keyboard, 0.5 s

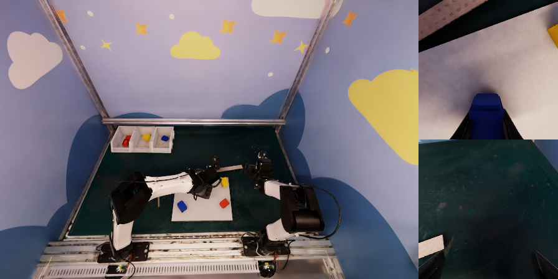R 288 831 537, 13 62 77, 98 2 -18, 97. L -14 853 405, 9 94 32, 95 1 -30, 31. Camera 891, 2 74 67, 100 -3 0

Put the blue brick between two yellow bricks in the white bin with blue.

L> a19 r37 w23 i1 q1 x5
